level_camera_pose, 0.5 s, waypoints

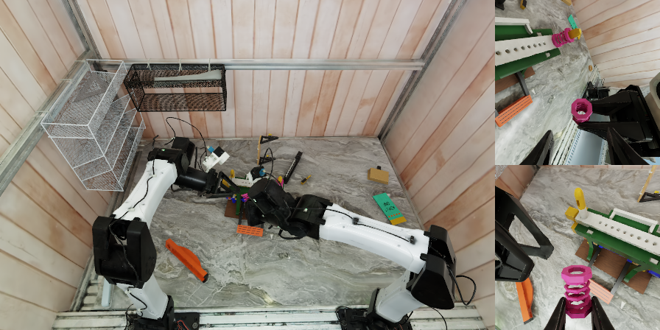R 12 673 395, -43 69 58, 89 23 39, 24. L -42 648 427, 90 43 -7, 38 -85 -36, 52. Camera 887, 0 78 63, 100 0 0
R503668349457569558589523539024 L490662357590543493538415464052

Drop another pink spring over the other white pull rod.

R503668349457570557589523539000 L495663359590543496538416462052
